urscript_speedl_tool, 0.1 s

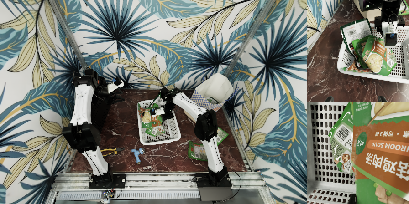R 87 771 461, -21 97 -14, -22 10 97, 6. L -174 567 494, 75 60 29, 32 6 -95, 50. Camera 880, 2 78 62, 100 -2 0

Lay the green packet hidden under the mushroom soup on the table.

speedl(in_tool([0.027, -0.017, -0.196, -0.42, 0.08, 0.28]), a=5) # right
rq_move(255) # right
speedl(in_tool([0.000, 0.000, 0.000, 0.00, 0.00, 0.00]), a=5) # left
rq_move(113) # left
